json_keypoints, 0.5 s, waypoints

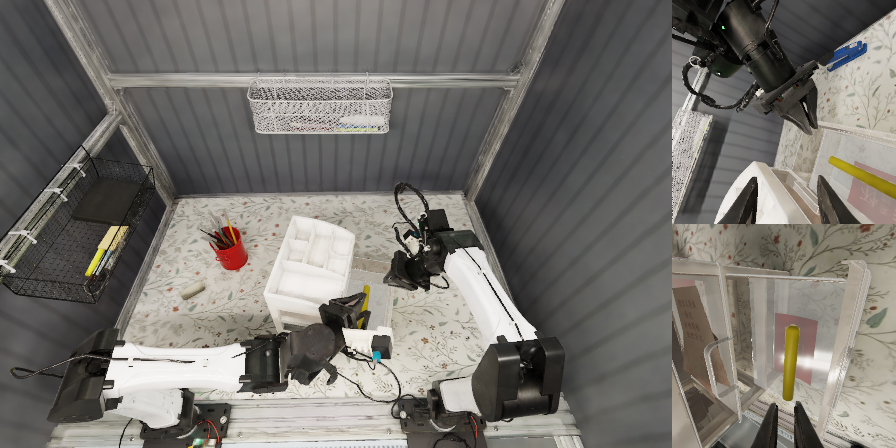R 270 -194 181, 16 52 -84, -15 -83 -55, 10. L 165 -113 268, 72 -65 -22, -45 -20 -87, 43. Camera -118 -56 886, 63 -1 -77, -2 -100 -1
{"right": {"points": [250.8, -257.0, 281.3, 271.9, -181.7, 189.1, 267.5, -206.5, 172.8]}, "left": {"points": [78.1, -34.6, 295.0, 150.6, -119.4, 240.5, 179.0, -106.9, 295.7]}}

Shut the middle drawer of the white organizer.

{"right": {"points": [280.0, -314.6, 243.2, 299.8, -224.7, 164.7, 296.0, -246.1, 144.8]}, "left": {"points": [78.2, -34.7, 295.4, 150.3, -119.5, 240.2, 179.3, -106.9, 296.3]}}
